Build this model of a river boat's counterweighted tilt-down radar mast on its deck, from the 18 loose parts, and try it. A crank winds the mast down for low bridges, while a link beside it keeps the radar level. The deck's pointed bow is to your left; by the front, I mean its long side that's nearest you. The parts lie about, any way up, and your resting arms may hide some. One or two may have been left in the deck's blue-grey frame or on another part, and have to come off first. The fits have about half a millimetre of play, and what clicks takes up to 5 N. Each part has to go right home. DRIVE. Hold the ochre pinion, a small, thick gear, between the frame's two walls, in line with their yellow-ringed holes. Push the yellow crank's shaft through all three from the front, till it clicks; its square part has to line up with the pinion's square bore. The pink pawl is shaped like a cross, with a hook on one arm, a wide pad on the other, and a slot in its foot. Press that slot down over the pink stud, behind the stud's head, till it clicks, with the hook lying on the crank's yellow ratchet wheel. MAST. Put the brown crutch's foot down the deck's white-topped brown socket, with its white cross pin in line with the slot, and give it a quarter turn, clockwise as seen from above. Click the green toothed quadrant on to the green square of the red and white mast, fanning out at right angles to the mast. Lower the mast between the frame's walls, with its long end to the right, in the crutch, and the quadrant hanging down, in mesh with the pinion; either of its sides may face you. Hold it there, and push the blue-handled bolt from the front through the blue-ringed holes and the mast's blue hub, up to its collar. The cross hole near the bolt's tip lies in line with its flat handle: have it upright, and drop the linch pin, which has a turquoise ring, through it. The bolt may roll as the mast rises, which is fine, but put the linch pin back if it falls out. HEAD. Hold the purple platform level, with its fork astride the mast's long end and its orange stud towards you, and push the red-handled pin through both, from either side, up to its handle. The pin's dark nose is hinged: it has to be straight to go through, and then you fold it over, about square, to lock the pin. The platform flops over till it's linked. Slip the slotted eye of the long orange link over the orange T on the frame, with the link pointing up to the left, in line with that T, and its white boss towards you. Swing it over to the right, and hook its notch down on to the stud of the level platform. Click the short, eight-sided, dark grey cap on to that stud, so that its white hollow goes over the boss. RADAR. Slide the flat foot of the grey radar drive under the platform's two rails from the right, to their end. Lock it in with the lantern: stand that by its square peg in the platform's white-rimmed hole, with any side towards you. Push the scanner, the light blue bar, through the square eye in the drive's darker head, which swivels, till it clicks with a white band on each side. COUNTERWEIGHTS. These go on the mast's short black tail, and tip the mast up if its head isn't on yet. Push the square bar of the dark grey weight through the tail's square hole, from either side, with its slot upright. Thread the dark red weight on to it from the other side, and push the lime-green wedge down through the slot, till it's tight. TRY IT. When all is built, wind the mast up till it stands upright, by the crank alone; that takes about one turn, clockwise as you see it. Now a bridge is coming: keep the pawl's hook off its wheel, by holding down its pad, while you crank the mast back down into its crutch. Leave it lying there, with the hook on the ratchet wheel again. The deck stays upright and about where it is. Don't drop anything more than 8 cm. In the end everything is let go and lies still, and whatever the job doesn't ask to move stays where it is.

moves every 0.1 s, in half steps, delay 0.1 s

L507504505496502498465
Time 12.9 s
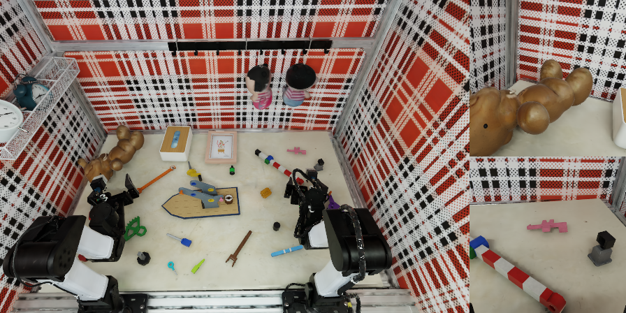C550 R565692382512523597599497488094 L395680373469499595594489531094

L516510510493506495465
L525518521487508490480
L534518532484510487500
L550524544475514482500
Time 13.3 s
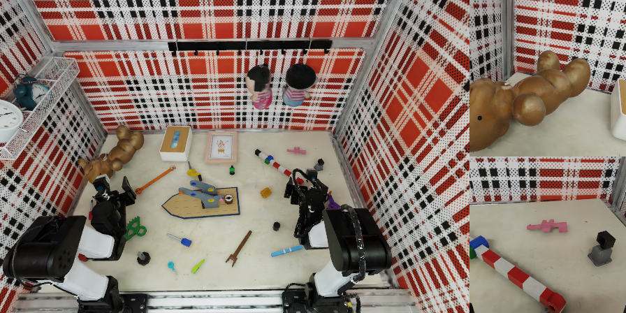C550 R565692382512523597599497488094 L397682374471504596595489530059

L559536552464516478500
L578550560450518474500
L592562561439520470500
L610570557426518470500
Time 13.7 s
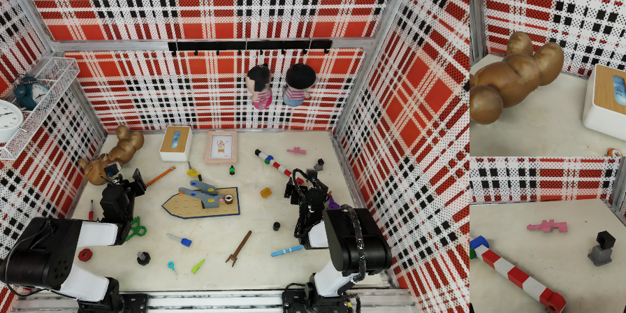C550 R565692382512523597599497488094 L407683384480519596596483523059

L618576548416516471500
L624588537406512474500
L623594523401508478500
L616598505401504484500
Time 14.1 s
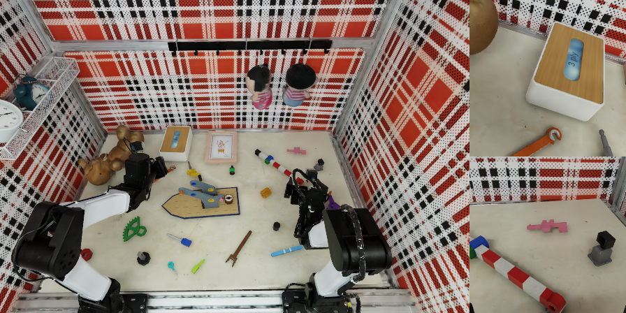C550 R565692382512523597599497488094 L431686400497553585595476519059

L610596492403500490500
L590594477412496495500
L575588469422494500500
L545574460437492503500
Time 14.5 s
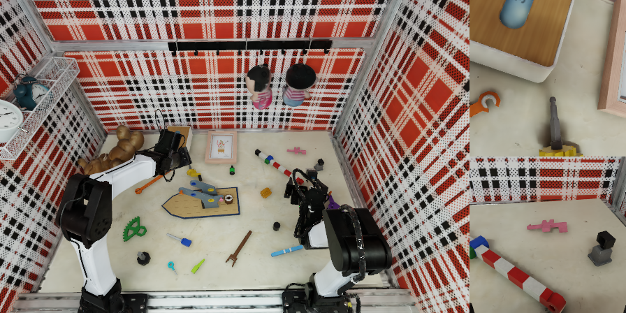C550 R565692382512523597599497488094 L448694406503578563595478524059

L523560462451492504500
L503540463467492504500
L496524470478494502500
L494514477486496502500
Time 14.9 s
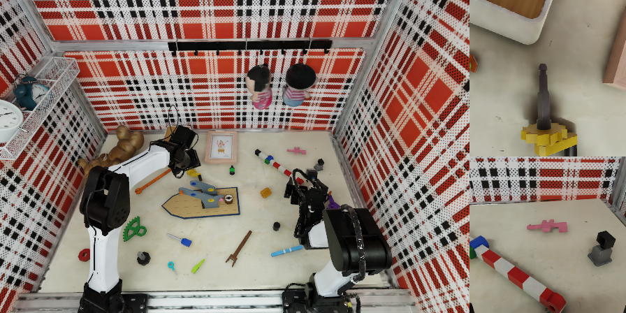C550 R565692382512523597599497488094 L454702404501589546594484530059

L497510484491498502500
L498508488493498501500
L500506490494498502500
L498506491
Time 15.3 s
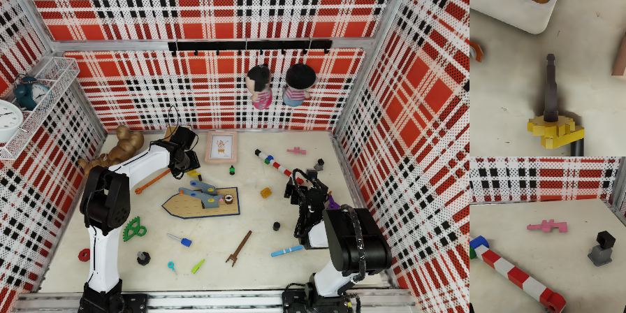C550 R565692382512523597599497488094 L453703402500590543594485531059

L501504494
L500504497
hold
hold
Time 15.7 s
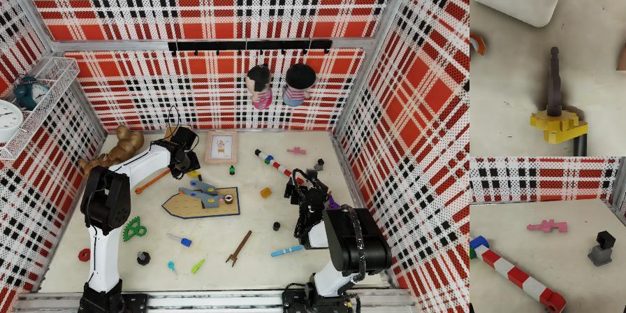C550 R565692382512523597599497488094 L453703401500591542594486532059

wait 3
L502510506
L506524511
L507544520500500503500
L504556530
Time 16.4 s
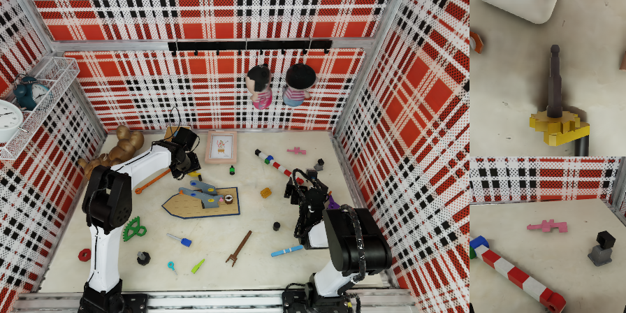C550 R565692382512523597599497488094 L454706401499591541594487532059

L501554533
L498544533
L499526530507500499500
L499514527507500499500
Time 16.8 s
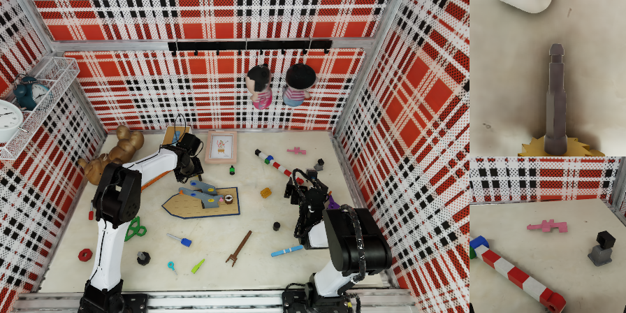C550 R565692382512523597599497488094 L455716404498592538594489532059

L496504524507500499500
L494502515
L492500512
L492498512
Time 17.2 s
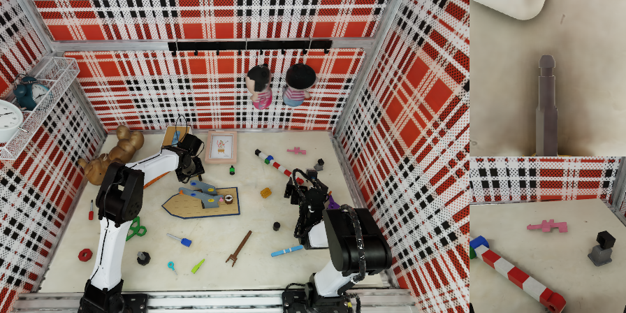C550 R565692382512523597599497488094 L456717405499592540594488532059

L493498511
L493498511
L492498509
L491498508
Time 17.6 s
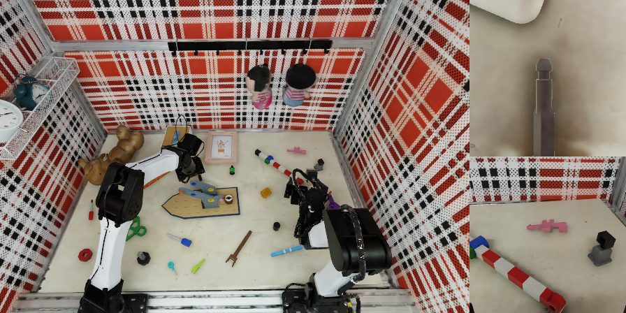C550 R565692382512523597599497488094 L456717406499591541594487532059

L493500504
L496500501
hold
hold
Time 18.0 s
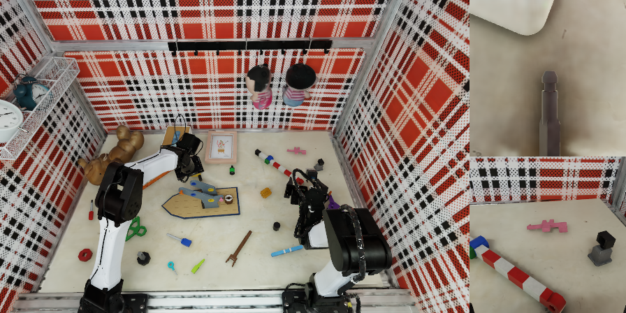C550 R565692382512523597599497488094 L454716407498591542594487532059

L502502499500500500460
L500502497499500498460
L500502497499500498460
L500502497497500500461
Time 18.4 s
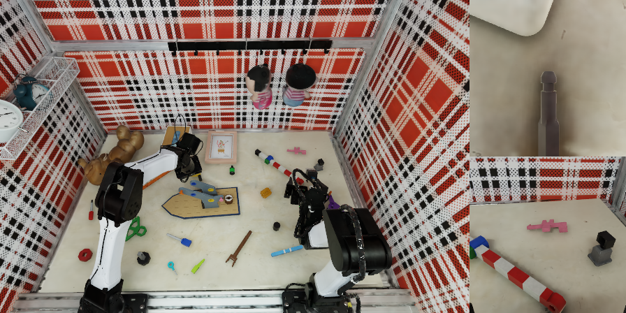C550 R565692382512523597599497488094 L454716407498591542594487532040

L500502497497500500461
L500502497497500500461
hold
hold
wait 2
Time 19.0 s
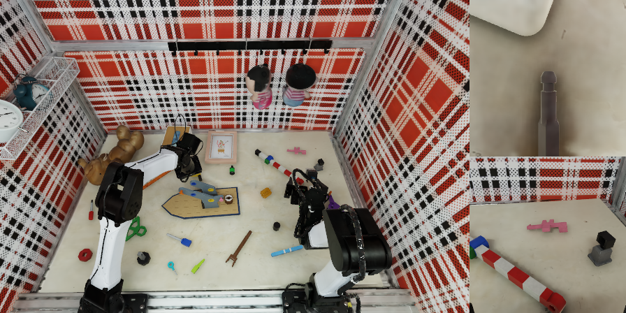C550 R565692382512523597599497488094 L454716407498591541594487532040

hold
R488490505500496503460
R478480511502492506460
R456456516505482512460 L502492499
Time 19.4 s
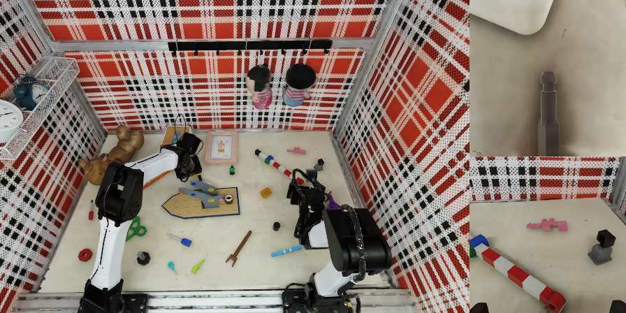C550 R565692382512524596599497488066 L455716407498591541594488532040

R433432522508474519471 L502484499
R410414520508464525480 L503466500502500499490
R398416512505460527494 L506450501
R388424497497454531500 L514426498510506497490
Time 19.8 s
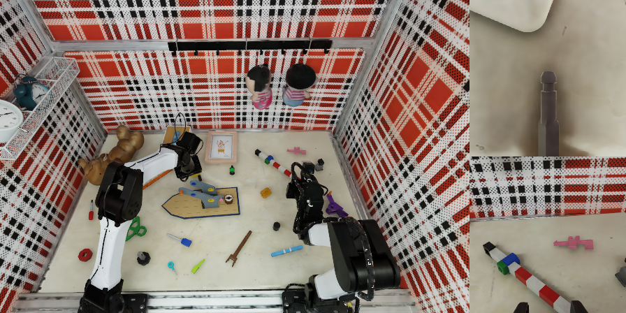C550 R556682385499519598600505500027 L454715407498592540594488532040

R381430485494450534500 L522404498518512493490
R370428465491444536500 L538370486529524491490
R363424450489438537500 L549340478541534490490
R356426430486432540500 L563324463549544488490
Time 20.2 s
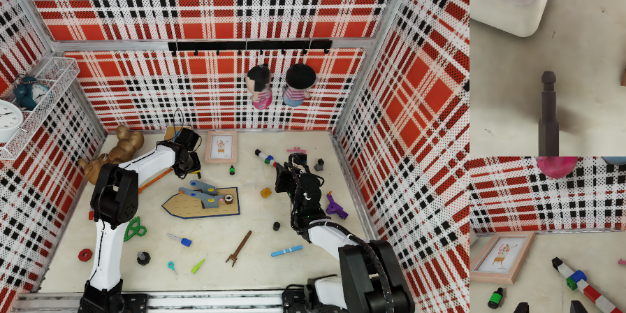C550 R536668382468515593593522529027 L456704404502590544596485525040

R356430417483428542500 L574320454557552487490
R357446400479424541500 L574326439558558488490
R360456390475420539500 L571332428560562491490
R365470375472416539500 L566342414561568496490
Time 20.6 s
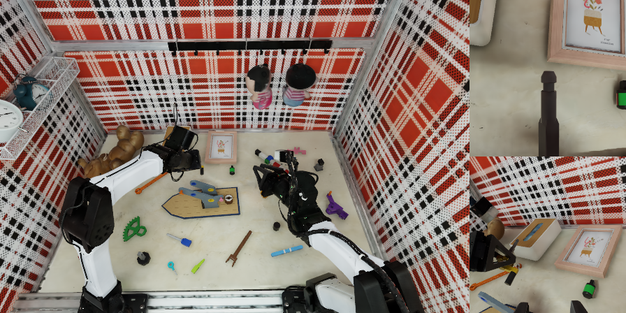C550 R514660369434512574571541557027 L464682393520578560598478496040

R372478367471414537500 L565350399561570499490
R387494357470414533500 L561368382559576505490
R400510352472416529500 L558384369557580510490
R425528370474426522500 L550418354552586519490
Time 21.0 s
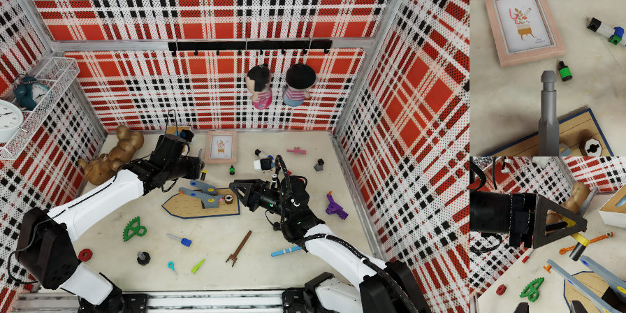C550 R496659352411508544540558571027 L471667378538566565591485463040

R445532387478438518500 L544444344547590526490
R468516420487456516500 L536476346537590532490
R479502440495468512500 L527502348528590537490
R489490465500480510500 L513524362516582538490
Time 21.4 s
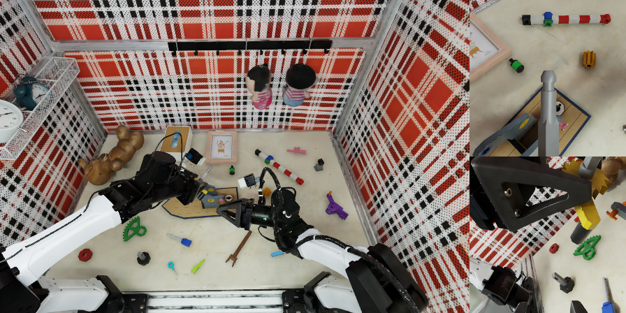C550 R487666335401505514514570570027 L477660352558561554564508423040

R495488478504488507500 L505538371509574539490
R498494486502494506500 L498536395503560534490
R498498488 L495532413499550527490
R498500491 L493518438498534517490
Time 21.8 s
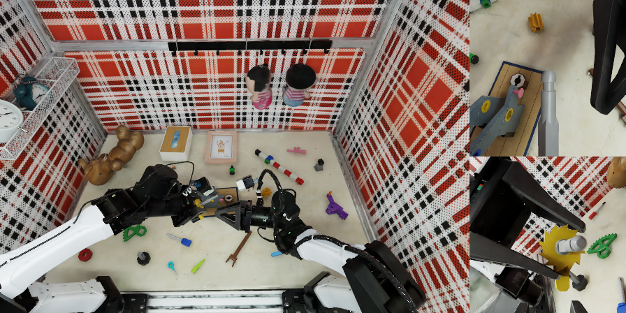C550 R487665334401502511509570571027 L477666337559572537537517409040

R496500493 L497506456500526510490
R498502494 L501494470503518503490
R499502496 L506486479503512497490
L508480485505510493490
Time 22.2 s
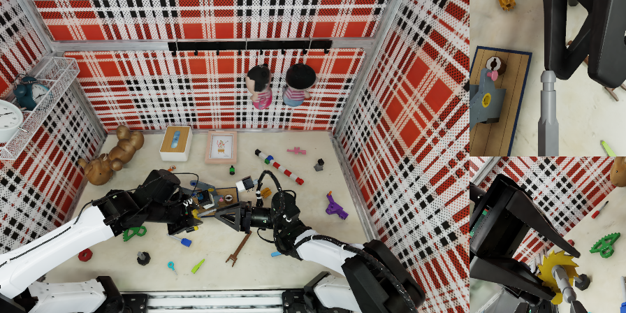C550 R486665333400502510508570571027 L475671332555579529526517405040

L512478490505508491490
L514476491505508491490
L512474493505506491490
L511476494505506491490
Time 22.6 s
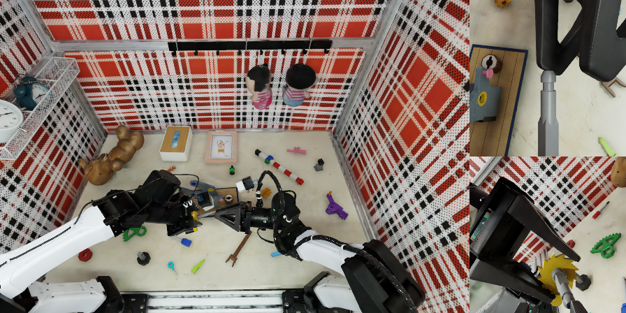C550 R486665333400501509508570571027 L475671331555579528524517404040

L511478494505504491490
L509480498505502493490
L505490503
L502496506
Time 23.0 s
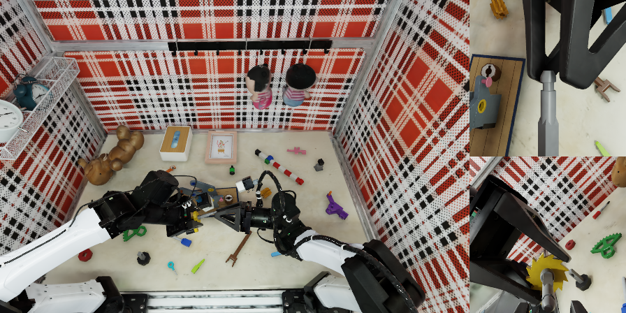C550 R486664332400501509508570571027 L476668330558576527522517404040

L499502506
L499504506
L498504504
L498504504
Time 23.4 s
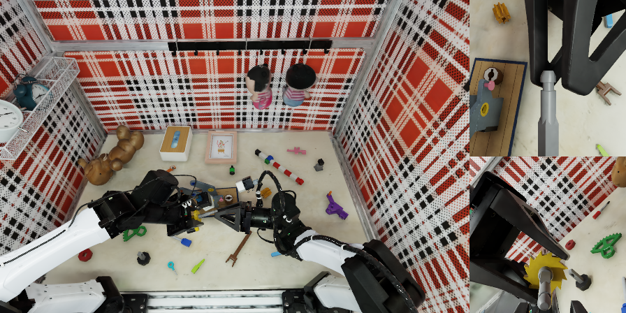C550 R486664332400501509508570571027 L476667330559576528522518404040

L497504503
L498504501
L498504501
L498504501
L498504501
L498504501
hold
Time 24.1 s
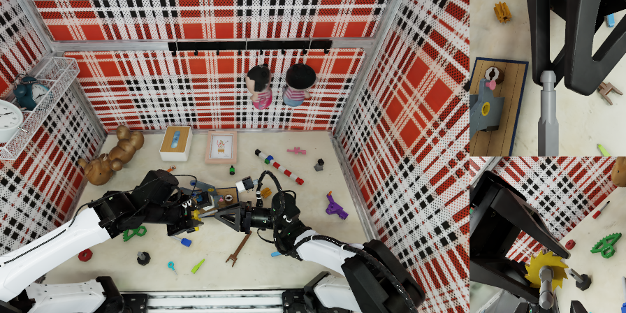C550 R486665332400501509508570571027 L476667330559576528523518404040

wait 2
R493500501
R486500502
R477500504
R472498510
R469490516504504502500
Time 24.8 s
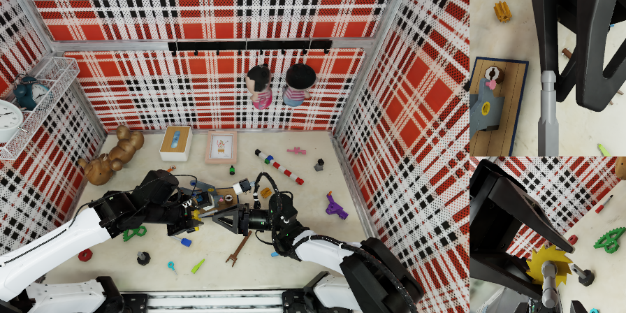C550 R484667330400504507507572569027 L476668331559576529523518404040

R468480518507506505500
R473476520508506506500
R475476520508506506500
R478476521508506506500
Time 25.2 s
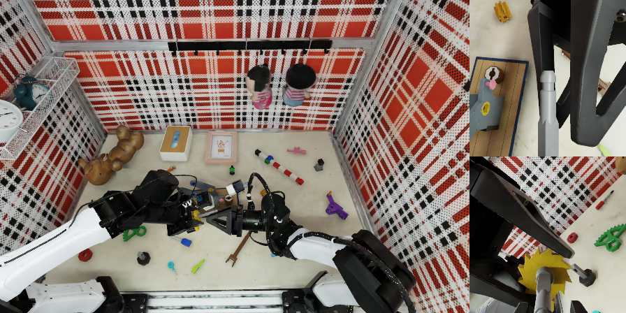C550 R480668331400504507508572569027 L476668331559576529523518404040

R478476518508506506500
R480476517508506506500
R483478517508506506500
R488478517508504506500
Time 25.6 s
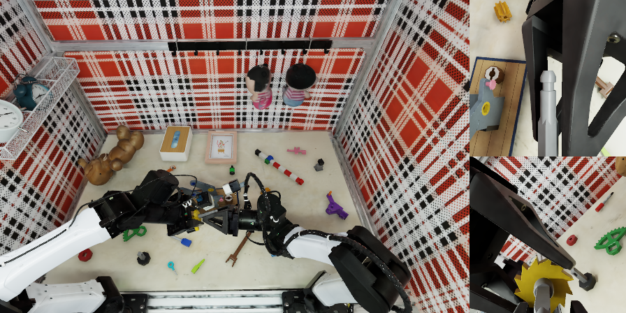C550 R478668331400504507508572569027 L476668331559576528523518404040

R493478516508504506500
R493478514507504505500
R493476514505504506500
R493478514505504506500
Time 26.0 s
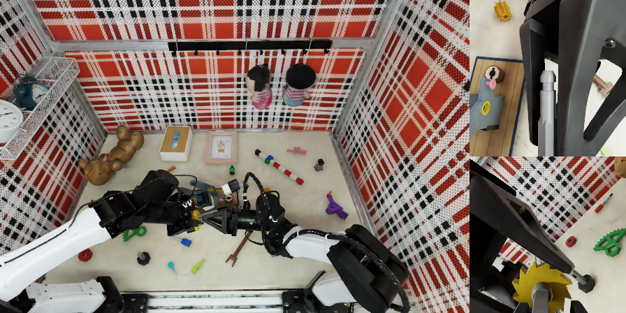C550 R477668332400504508508571570027 L476668331558576529523518404040

R495480512505502506500
R498490507
R500496503
hold
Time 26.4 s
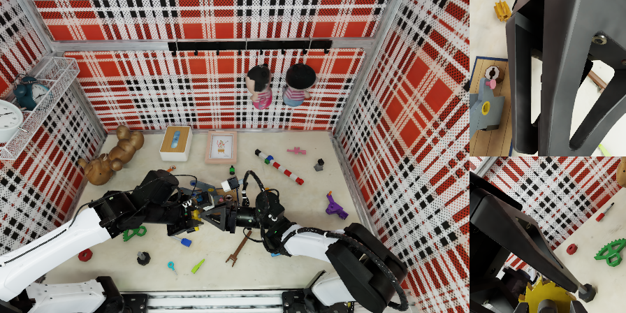C550 R476665333400501509507570571027 L476668331558576529523518404040

hold
hold
hold
R501502502499500498473
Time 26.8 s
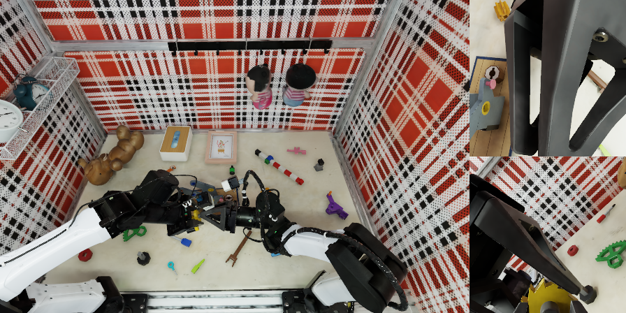C550 R476665333400501509507570571027 L476668331558576529523518404040

R500502500499500498473
R500502500499500498490
R500502500499500498494
R500502500499500498494
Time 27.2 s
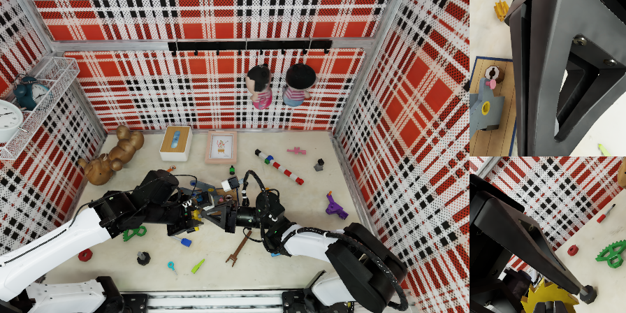C550 R476665333400501509507570571007 L476668331558576529523518404040

R500502500499500498494
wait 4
L500500500500500500522
L500500500500500500522
L500500500500500500520
R500494500
R500490500505500503494
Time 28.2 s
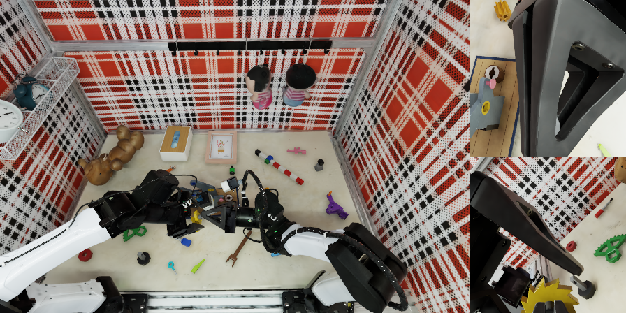C550 R476666333400503509508571569007 L476668331558576529523518404060

R500490500505500503494
R500490500505500503494
R502490499505500503494
R500490500505500503494
R500490500505500503494
R500494500
R500496500
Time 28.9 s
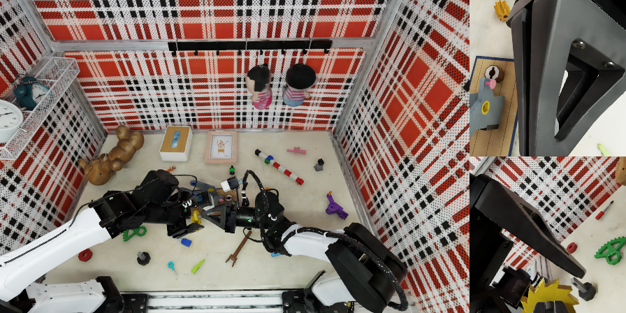C550 R476665333400502509507570571007 L476668331558576529523518404060

hold
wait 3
R509508505499502496494
R518512509498502491494
R532524510494502484494
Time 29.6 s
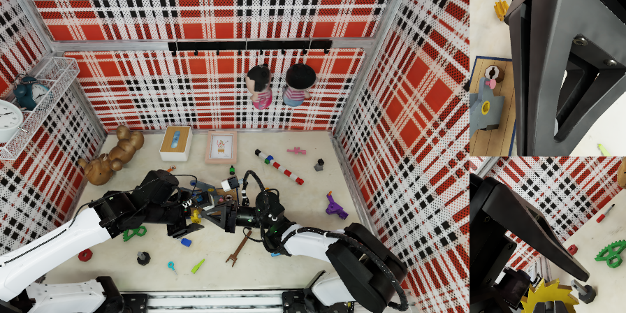C550 R477664334400501510508569572007 L476668331558576529523518404060

R542536510491500476494
R551548502484498472494
R557558494477494469494
R572564477466492468494 L489488496
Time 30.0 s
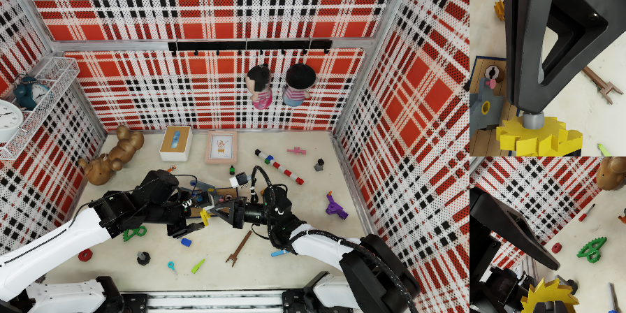C550 R485666338402510515518568571007 L476668331558576529523518404060

R584568464456492466494 L478474492
R594562438443490472494 L464440475503500500500
R600558417430490478494 L454404463509500498500
R592546395413492489494 L454370447516500494500
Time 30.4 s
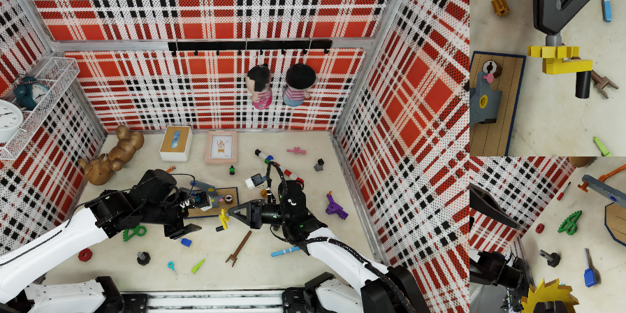C550 R498671336404523516528574561007 L474664329558577528523517404060

R584534379401494499494 L455364433522498498500
R561516374387498511494 L451374426521496501500
R547504378379502520494 L442384431520490502500
R523500400370506522494 L426394445520482499472
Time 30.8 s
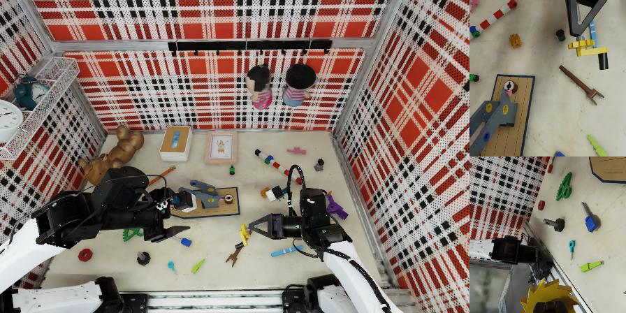C550 R512674325405530512532590529007 L471641318565568534521528406060

R507500424366508523494 L415398454520478496472
R485510457367508515494 L407402466521476491485
R472520485369508508494 L404402476521474485500
R454536510375508500494 L442428493523470486500
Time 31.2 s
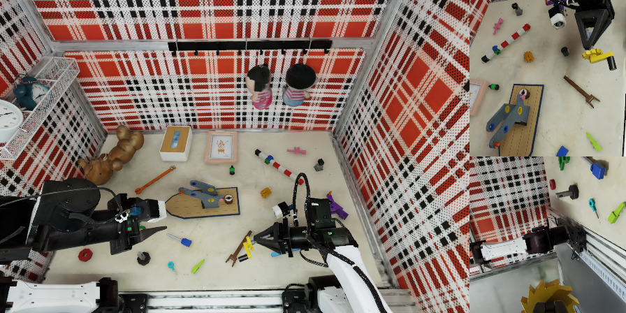C550 R514675317404527503526594477007 L462622306570559541524536410033

R443546529387510492494 L480452507522466489500
R440550537409512490494 L535508523520464502500
R440550540423514489494 L574546532519464510500
R452540530444512492494 L593580534516468516500
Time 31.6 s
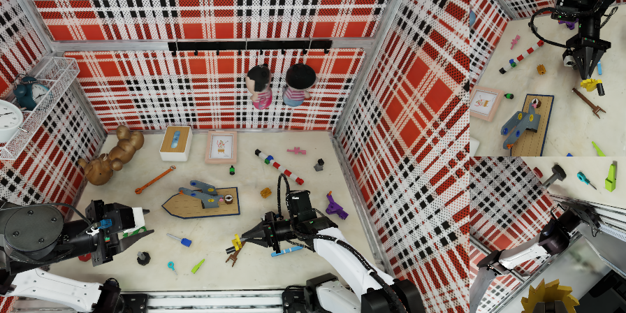C550 R504683321405530490528567431007 L463618303567553551530544415033

R461526522462510495494 L604590528513476515500
R479518509473508496494 L598596528510482512500
R490516500479506497494 L591602528506484511500
R498516491482504497494 L574614532505486512500
